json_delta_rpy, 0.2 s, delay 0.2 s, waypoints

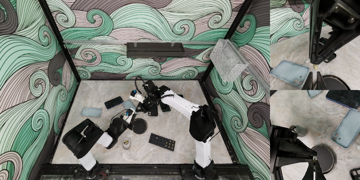R 325 47 159, -3 61 -79, 87 -38 -33, 4. L 311 64 124, 78 -60 -19, -61 -79 -5, 10. Camera -135 62 908, 64 0 -77, 0 -100 0

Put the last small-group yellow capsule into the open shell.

{"right": {"rotation": {"roll": -0.6, "pitch": -0.1, "yaw": -0.5}, "grip": 0.02}, "left": {"position": {"x": 0.1, "y": -0.1, "z": 5.9}, "rotation": {"roll": -0.9, "pitch": -1.3, "yaw": 0.1}, "grip": 0.07}}
